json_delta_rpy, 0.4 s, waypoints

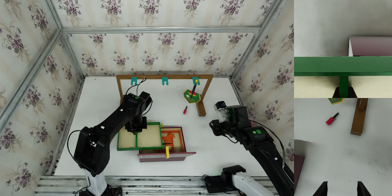R 241 -279 179, 63 6 -78, 9 -100 0, 39. L 267 113 127, -3 3 -100, -6 -100 -2, 8. Camera -109 95 891, 61 -6 -79, -10 -99 0

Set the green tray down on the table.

{"right": {"position": {"x": -0.1, "y": 0.0, "z": -0.1}, "rotation": {"roll": 0.0, "pitch": 0.1, "yaw": 0.0}}, "left": {"position": {"x": 3.5, "y": 115.7, "z": -1.4}, "rotation": {"roll": -4.5, "pitch": -1.0, "yaw": -1.1}, "grip": 0.00}}
